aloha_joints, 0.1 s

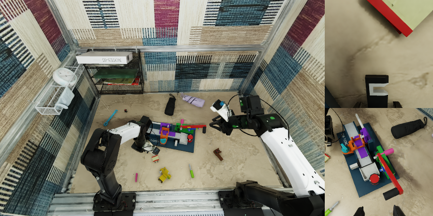R joints 8 67 71 -55 -31 -33, 282 -176 266, 44 58 -68, 79 -62 -2, 32. L joints -24 101 58 -45 -1 97, 273 189 13, 1 0 -100, -87 50 -1, 31. Camera -109 69 863, 63 0 -78, -2 -100 -1
[-0.415, 1.759, 1.010, -0.792, -0.012, 1.688, 0.35, 0.143, 1.174, 1.236, -0.963, -0.541, -0.569, 0.36]

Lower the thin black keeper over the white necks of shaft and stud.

[-0.415, 1.763, 1.010, -0.789, -0.011, 1.686, 0.27, 0.143, 1.174, 1.236, -0.963, -0.541, -0.569, 0.36]
